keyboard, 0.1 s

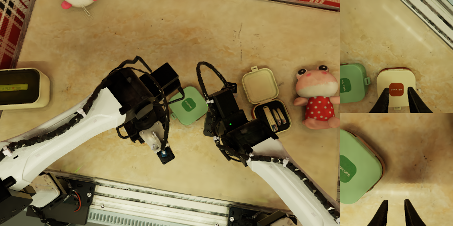R 143 688 100, -2 96 29, 99 6 -14, 22. L -45 622 58, 16 94 -29, -85 -2 -52, 25. Camera 750, 0 98 18, 100 0 0

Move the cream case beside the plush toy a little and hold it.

R> d26 s5 k2 e12 x1 L> d24 f3 s12 q5 l1
